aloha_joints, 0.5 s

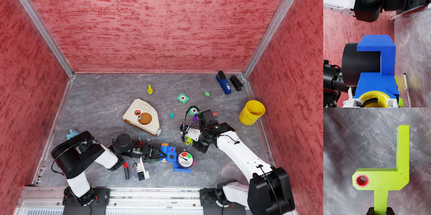R joints 20 74 47 -48 -10 -40, 227 -196 86, 17 22 -96, 87 -49 4, 9. L joints -44 106 23 77 55 97, 150 -38 128, -18 -98 -6, 5 5 -100, 36. Camera -83 -38 924, 52 1 -85, 1 -100 -1
[-0.767, 1.842, 0.393, 1.351, 0.967, 1.695, 0.38, 0.343, 1.299, 0.814, -0.840, -0.171, -0.695, 0.09]

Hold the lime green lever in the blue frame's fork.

[-0.763, 1.844, 0.393, 1.357, 0.970, 1.691, 0.00, 0.456, 1.420, 1.042, -0.958, -0.230, -0.880, 0.00]
